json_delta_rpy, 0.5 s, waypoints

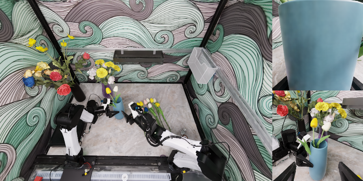R 261 -6 263, 74 67 -6, 68 -74 1, 72. L 357 88 127, 22 -98 -2, -98 -22 2, 86. Camera -128 -65 886, 66 1 -75, 1 -100 0

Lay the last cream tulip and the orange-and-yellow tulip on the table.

{"right": {"position": {"x": 0.0, "y": -0.8, "z": 10.5}, "rotation": {"roll": 1.6, "pitch": -1.6, "yaw": 0.0}, "grip": 0.78}, "left": {"position": {"x": 0.2, "y": 0.1, "z": 0.1}, "rotation": {"roll": 0.0, "pitch": -0.1, "yaw": 0.0}, "grip": 0.74}}
